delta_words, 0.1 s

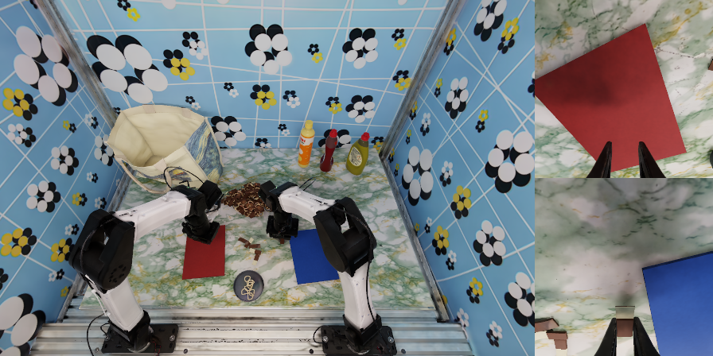R 46 852 422, 3 100 -6, 99 -4 -15, 13. L -216 825 405, 0 100 -1, 95 0 -32, 24. Camera 886, -1 77 63, 100 1 0

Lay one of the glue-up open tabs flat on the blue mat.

R right 72 up 14 near 14 tipaway 3 ccw 9 tipleft 2 close 5 L right 32 down 3 away 7 cw 28 open 1
